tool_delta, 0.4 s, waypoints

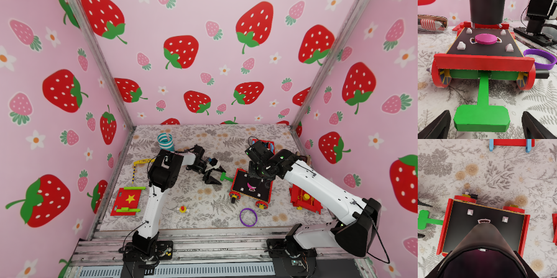R 233 664 403, 9 88 47, 99 -1 -16, 60. L 78 820 459, 91 23 -35, -35 -4 -94, 76. Camera 863, 1 74 67, 100 -1 0

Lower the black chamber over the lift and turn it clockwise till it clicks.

R499499500501499499459 L508496498501500504501
